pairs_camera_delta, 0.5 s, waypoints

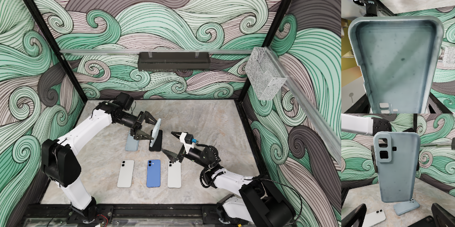R -8 124 730, -89 -43 16, 43 -69 59, 92. L -69 74 712, 93 37 -4, 32 -72 61, 74. Camera 885, 0 -65 -76

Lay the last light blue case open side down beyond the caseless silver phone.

R: position x=-31 y=-12 z=+7 rotation rx=-0.3 ry=-1.3 rz=-2.7 grip=+1 | L: position x=+0 y=-1 z=+0 rotation rx=+0.2 ry=+0.1 rz=-0.1 grip=-12
